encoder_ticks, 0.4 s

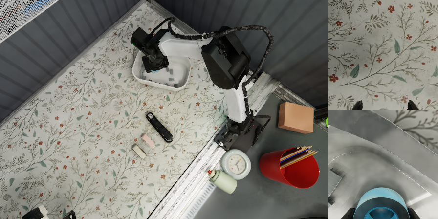R joints 4 121 87 -44 8 33, 443 -297 20, 20 -12 -97, -51 -86 0, 47. L joints 14 61 45 -47 13 23, 255 329 129, 49 -11 -87, -21 -98 0, 47. Camera 139 -8 760, 18 -21 -96, -76 -65 0
2091,3426,3036,1551,2139,2423,47,2207,2740,2563,1512,2195,2306,47

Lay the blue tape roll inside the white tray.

2090,3426,3036,1551,2140,2423,60,2207,2740,2563,1512,2195,2306,48
